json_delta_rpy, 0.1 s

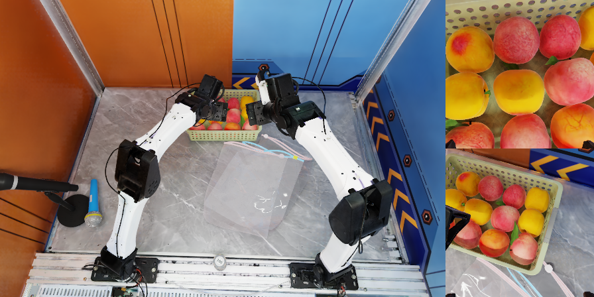R 454 -109 257, 67 24 -70, 35 -94 1, 84. L 531 58 137, 58 -11 -81, -13 -99 4, 84. Camera -99 -11 933, 51 3 -86, 3 -100 -1

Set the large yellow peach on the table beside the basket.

{"left": {"position": {"x": 2.5, "y": -1.3, "z": -2.8}, "rotation": {"roll": -0.3, "pitch": 0.1, "yaw": 0.3}, "grip": 0.89}}
